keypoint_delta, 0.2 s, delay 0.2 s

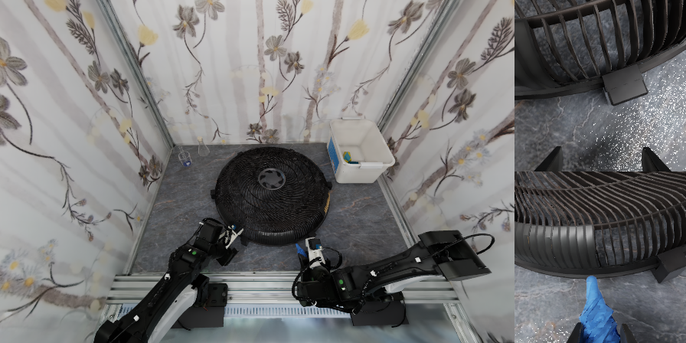R 157 795 238, -28 57 77, 96 13 25, 27. L -116 826 285, 39 83 39, 70 2 -72, 60. Camera 870, -1 78 62, 100 2 0

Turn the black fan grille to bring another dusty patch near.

R500500500525503507474496493 L528501486490498536455501505
